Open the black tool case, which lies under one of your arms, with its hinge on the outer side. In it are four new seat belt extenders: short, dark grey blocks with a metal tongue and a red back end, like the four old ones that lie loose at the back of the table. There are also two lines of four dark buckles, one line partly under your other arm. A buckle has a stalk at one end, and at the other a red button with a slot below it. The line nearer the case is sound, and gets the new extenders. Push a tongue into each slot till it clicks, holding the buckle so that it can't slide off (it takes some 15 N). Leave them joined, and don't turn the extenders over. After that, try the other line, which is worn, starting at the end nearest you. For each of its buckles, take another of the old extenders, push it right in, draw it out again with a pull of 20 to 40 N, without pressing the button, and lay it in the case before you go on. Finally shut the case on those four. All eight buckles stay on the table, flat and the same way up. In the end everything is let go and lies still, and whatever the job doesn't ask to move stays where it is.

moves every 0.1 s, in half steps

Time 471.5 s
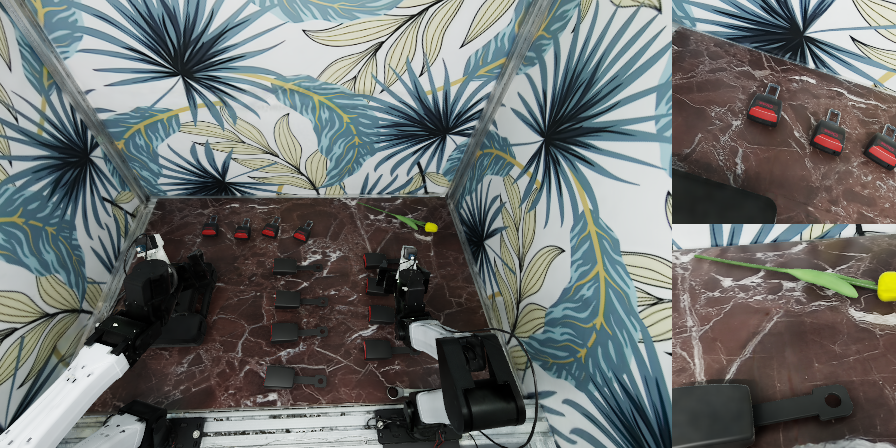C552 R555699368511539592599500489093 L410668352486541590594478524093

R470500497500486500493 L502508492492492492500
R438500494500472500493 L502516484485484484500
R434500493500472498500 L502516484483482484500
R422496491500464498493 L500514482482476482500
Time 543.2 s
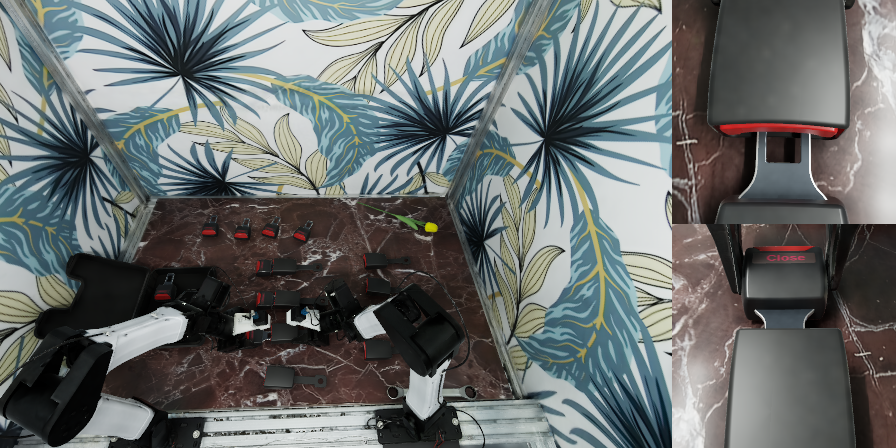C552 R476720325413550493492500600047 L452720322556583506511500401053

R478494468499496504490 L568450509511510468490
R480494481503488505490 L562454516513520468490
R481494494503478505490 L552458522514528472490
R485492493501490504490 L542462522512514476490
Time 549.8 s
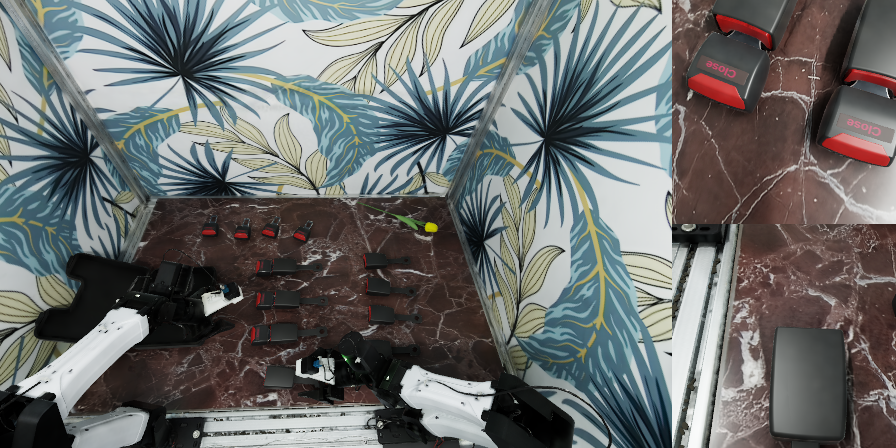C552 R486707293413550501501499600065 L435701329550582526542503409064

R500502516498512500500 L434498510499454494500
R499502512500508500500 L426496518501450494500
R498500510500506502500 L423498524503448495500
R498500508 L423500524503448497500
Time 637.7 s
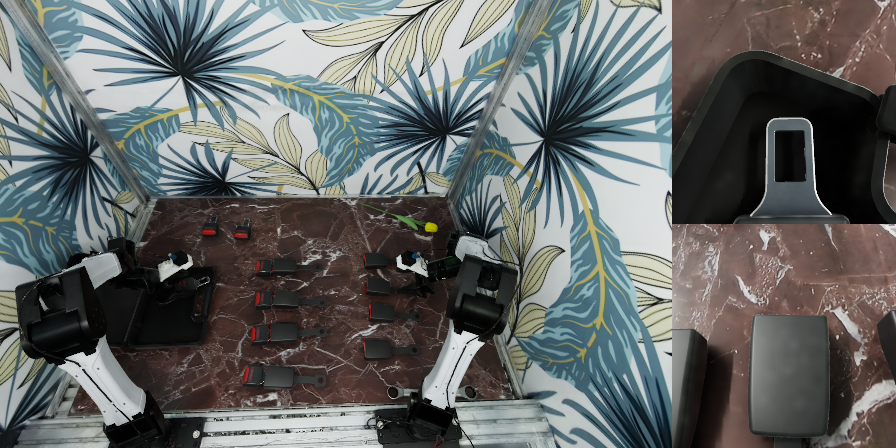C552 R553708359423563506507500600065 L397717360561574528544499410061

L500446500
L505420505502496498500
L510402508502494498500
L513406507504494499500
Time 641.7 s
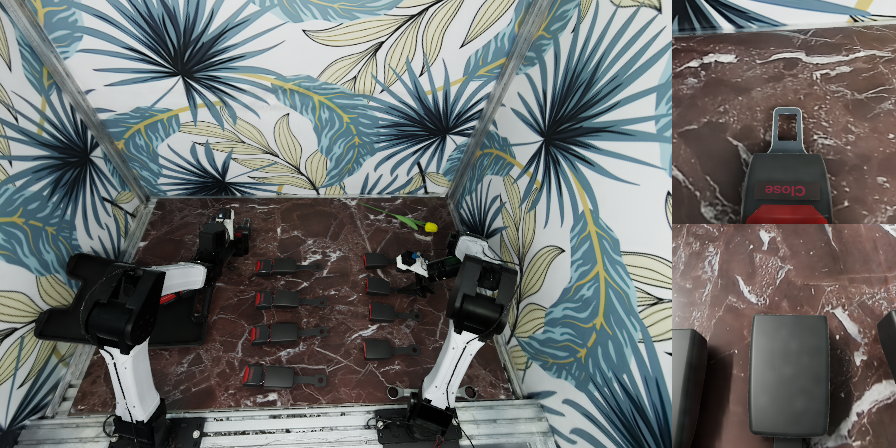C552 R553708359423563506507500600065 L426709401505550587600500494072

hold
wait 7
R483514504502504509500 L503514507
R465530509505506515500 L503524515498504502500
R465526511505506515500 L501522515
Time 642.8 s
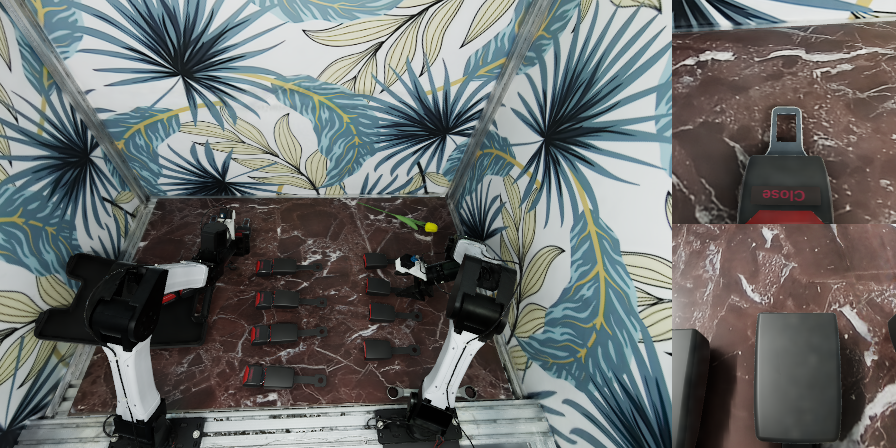C552 R551711358421561507509501600065 L426711402505551586600500494072

R465526519506506512500 L501526521
R462524522506504510500 L500522529
R461530518502502509500 L498522534
R472522516502502509500 L497516522
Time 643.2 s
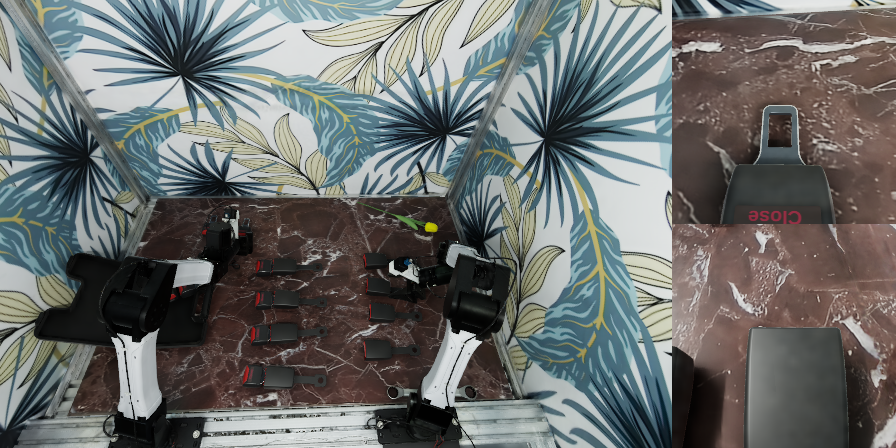C552 R547714359420560508509498600065 L427716406506552585600500494072

R476520515501504506500 L496510518
R477522509498504508500 L496504518
R474524504496502507500 L495504521
R474520506498502508500 L496508520
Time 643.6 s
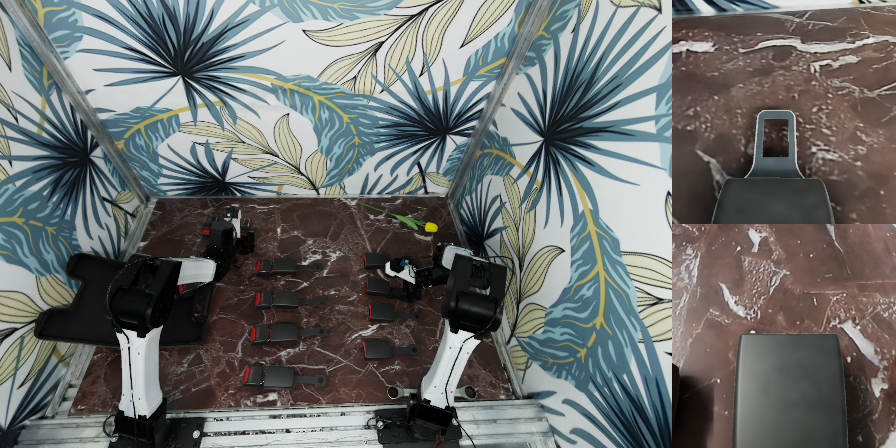C552 R545717360421560509510498599065 L428718408506552585600499493072

R476520507498502508500 L496510516
R476522505496502507500 L495508515
R478520507496500507500 L494508517
R480518506496500507500 L493502513
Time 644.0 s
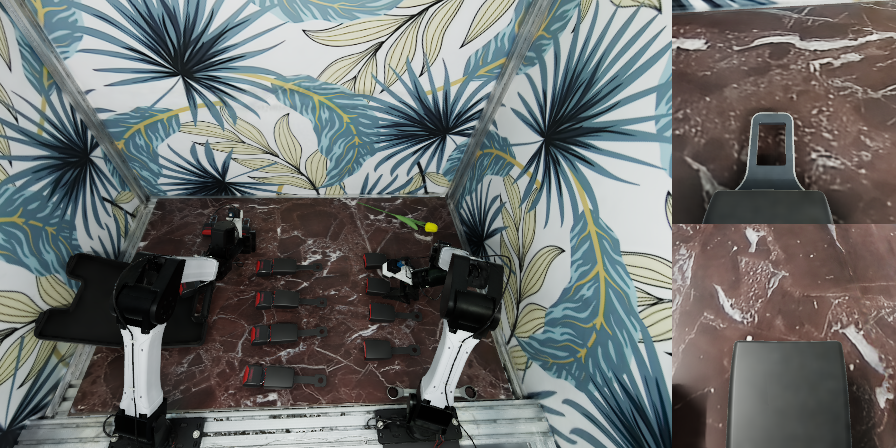C552 R544718360421560510510497599065 L428720410506552585600499493072

R483516504496500509500 L494500509
R485514503496502509500 L491496504
R485514503496502509500 L491496504
R487512501496502507500 L491496504
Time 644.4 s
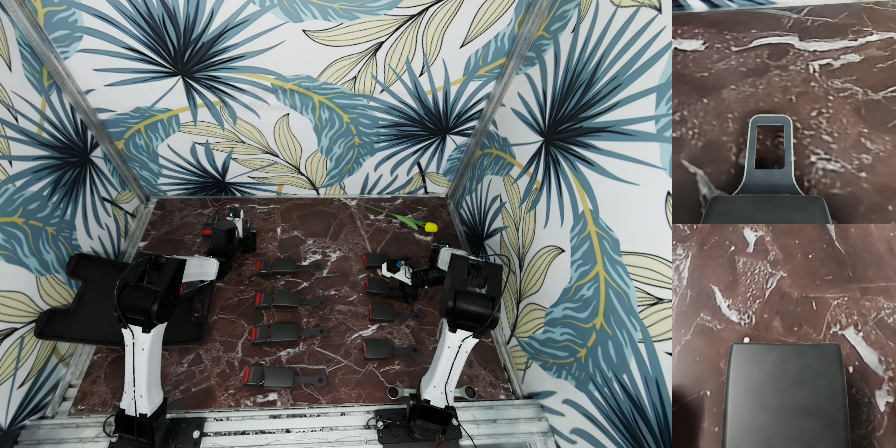C552 R543719360420560510510497599065 L428720411506552585600500493072

R487512501496500507500 L491496504
R488510499496500507500 L491498504
R492508500497500505500 L491498502
R496502501 L496500501
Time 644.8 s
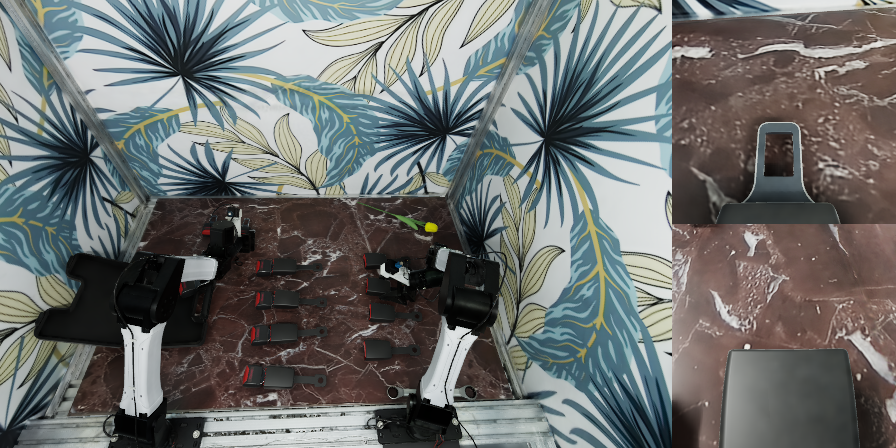C552 R542720360419557509511500599065 L427720411506551586600500493072

hold
hold
hold
hold
hold
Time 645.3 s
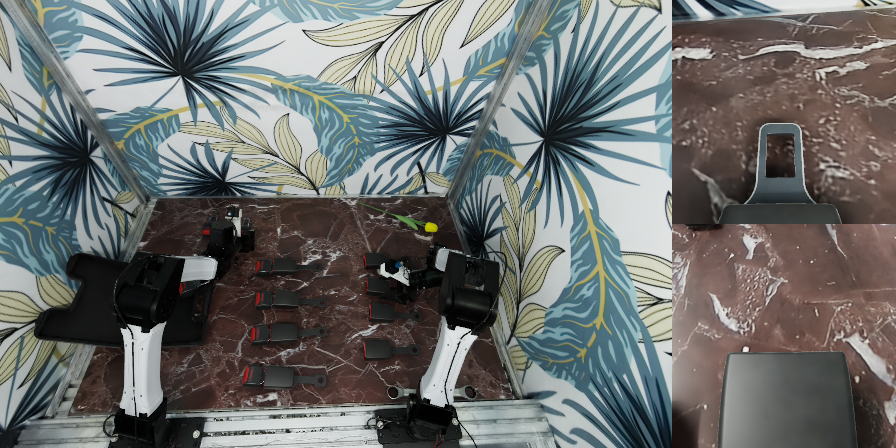C552 R542720360418557509511500599065 L427720411506551586600500493072

R500498500500500498460 L500502498500498500460
R502498500500500498460 L500502498500498500460
R502498500500500498460 L500502498500498500460
R502500500500500498460 L500502498500498500460
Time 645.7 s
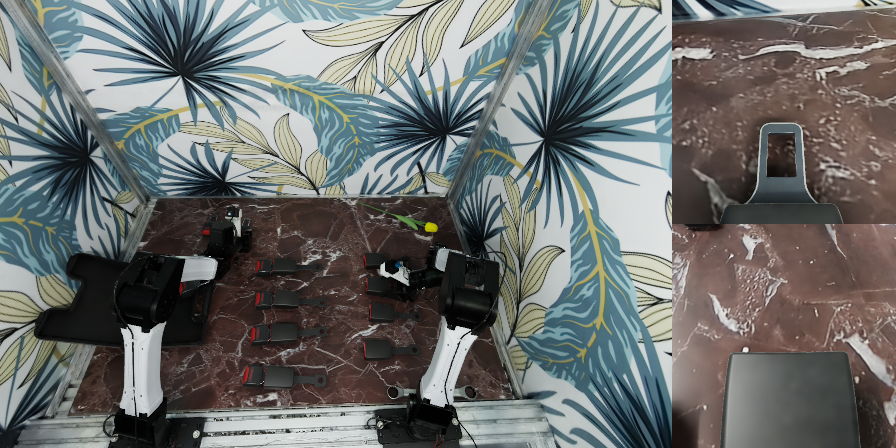C552 R542720360418557509511500599049 L427720411506551586600500493053

R502500500500500498460 L500502498500498500460
L500502498500500500460
L498478500
L498456500
L505428495500506500490
L512400492500514500490
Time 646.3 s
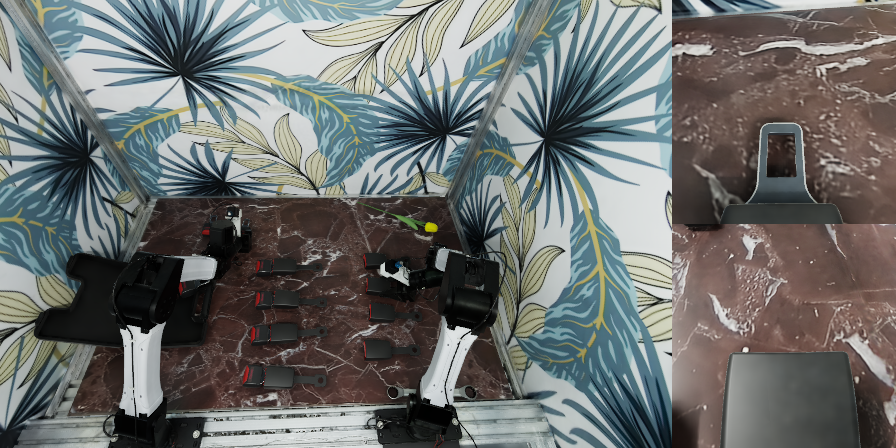C552 R542720360418557509511500599049 L427719410507553585600500492053

L516382493502518498490
L540384486507532497490
L561402477509542498490
L578430462506548499490
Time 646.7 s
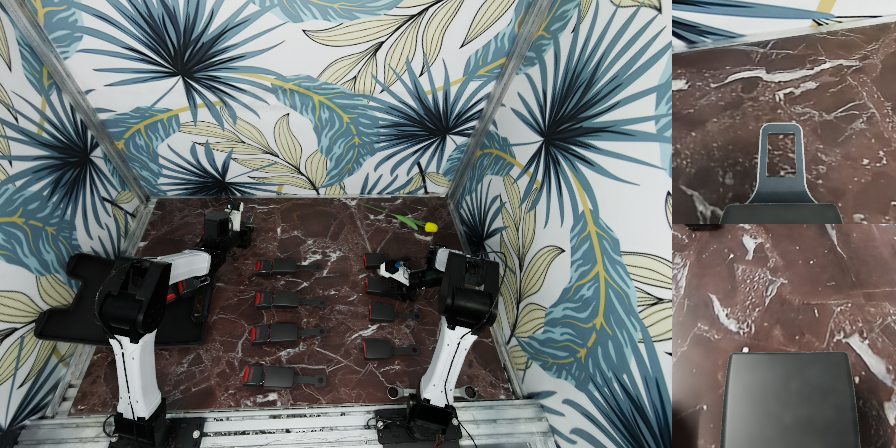C552 R542720360418557509511500599049 L432709408518553583598499480053

L587450450506552501490
L578460452504544501490
L587460450504546499490
L591454449506546499490
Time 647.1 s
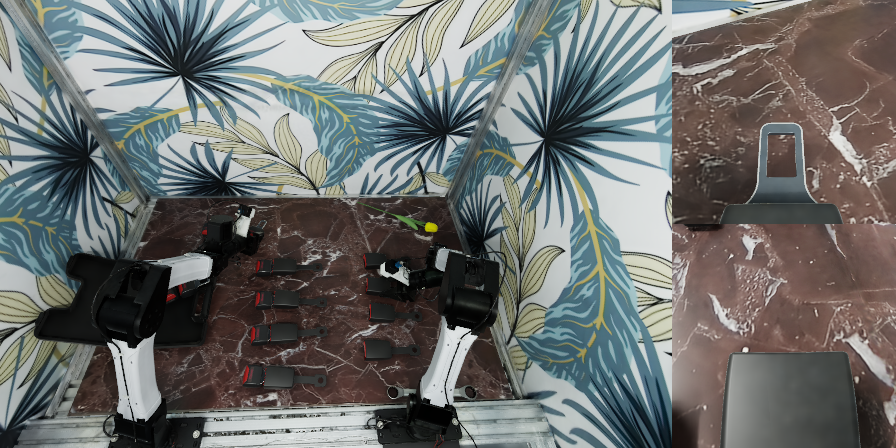C552 R542720360418557509511500599049 L442710402533555577592499461053

L578450454509542498490
L583448451509542498490
L585448449509544498490
L576450452509540498490
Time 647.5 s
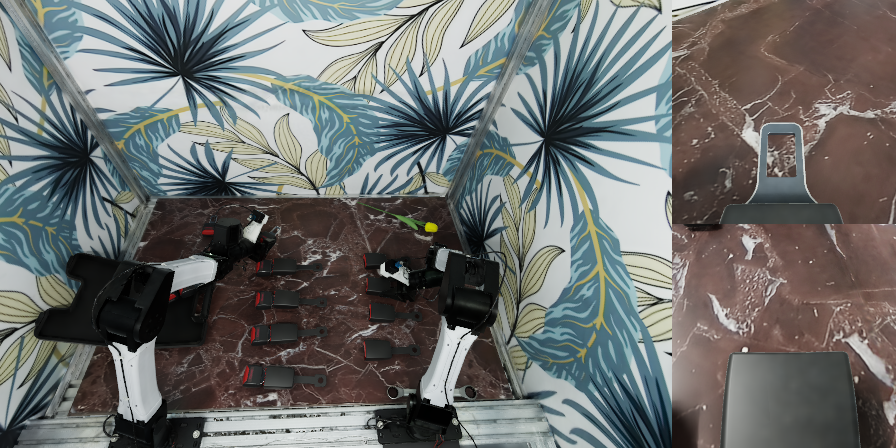C552 R542720360418557509511500599049 L453709396547555570583499445053

L582452447509544498490
L582454445507546497490
L573454449507542497490
L580452446507544497490
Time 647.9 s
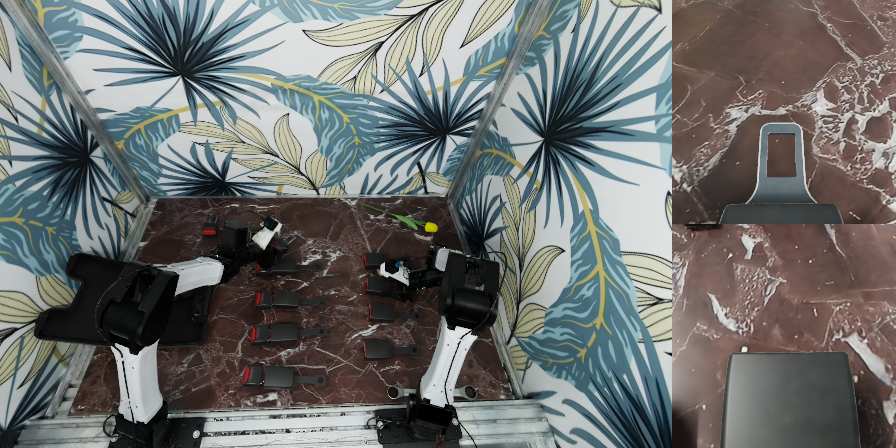C552 R542720360419557509511500599049 L463710390558555559572499430053

L586450446507546495490
L576446452509542496490
L582442453510544494490
L585446451510546494490
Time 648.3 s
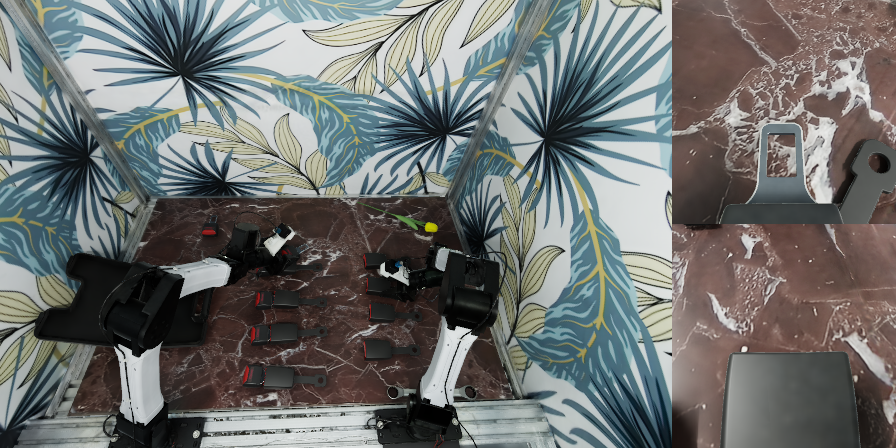C552 R542720360419557509511500599049 L474709383568555548558499419053

L575448457508540494490
L581456451507544495490
L582468445503546497490
L573474449503542497490
